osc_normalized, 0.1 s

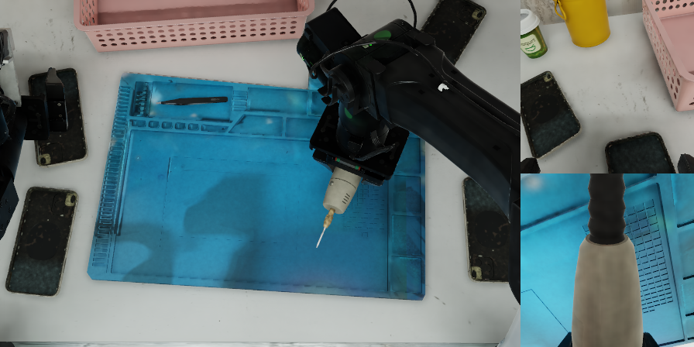R 266 -123 79, -10 0 -99, -42 -91 5, 35. L 389 311 99, 88 10 -46, 4 -99 -15, 87. Camera -5 -6 859, 32 0 -95, 0 -100 0

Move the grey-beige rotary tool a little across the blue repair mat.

[0.008, -0.018, -0.004, -0.005, 0.004, -0.114, 1.00, 0.000, 0.000, 0.000, 0.000, 0.000, 0.000, -1.00]
